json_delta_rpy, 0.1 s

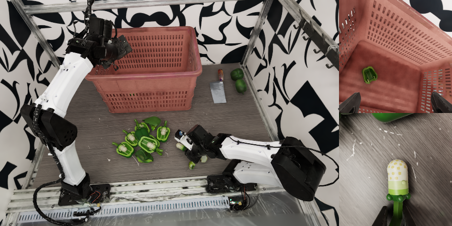R 154 -143 20, 30 35 -89, 77 -64 1, 20. L 484 130 337, 76 -14 -64, 22 -87 44, 92. Camera -186 -45 841, 57 -3 -82, -7 -100 -2

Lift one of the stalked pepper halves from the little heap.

{"right": {"position": {"x": 0.1, "y": 0.1, "z": 0.3}, "grip": 0.20}, "left": {"grip": 1.00}}
